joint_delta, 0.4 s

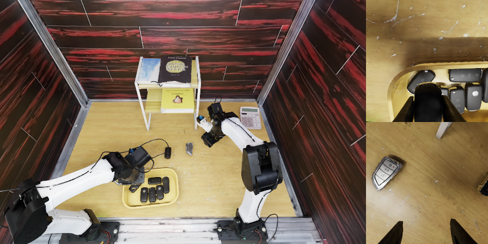R joints 13 104 80 -50 -1 -25, 385 -205 102, 25 8 -96, 61 -78 9, 64. L joints -46 78 51 -55 -10 -49, 193 147 88, 22 2 -97, 6 -100 0, 34. Camera -121 -53 891, 62 -1 -79, -1 -100 1

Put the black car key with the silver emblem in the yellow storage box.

R366725773439491635508 L499537422622483476487
